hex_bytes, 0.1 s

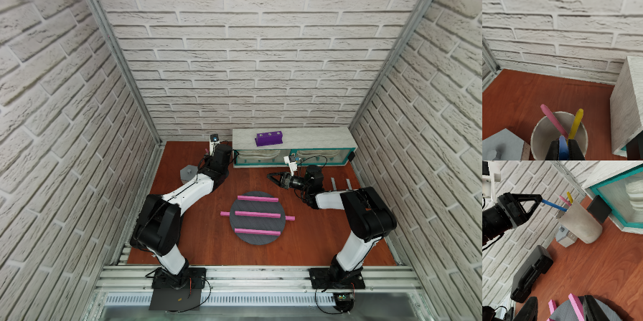R 133 722 492, -93 9 36, 31 74 60, 36. L -126 665 586, -27 36 89, 96 8 27, 9. Camera 879, 0 78 63, 100 0 0

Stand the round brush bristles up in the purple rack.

8677E98027D180C8929618A17F17BD816806803FFF
